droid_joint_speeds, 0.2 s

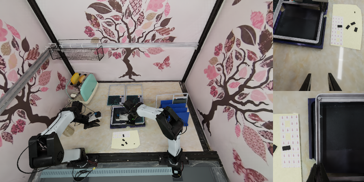R joints 44 108 71 -37 -19 -43, 244 18 52, -5 42 -91, 100 3 -4, 5. L joints 7 77 49 -59 38 85, 222 224 111, 10 -60 -79, -98 -18 1, 28. Camera -127 -62 892, 64 0 -77, -2 -100 -1

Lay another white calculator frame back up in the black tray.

[0.00, 0.00, 0.02, -0.02, 0.00, 0.00, 1.00, 0.00, 0.00, 0.00, 0.00, 0.00, 0.00, 0.69]
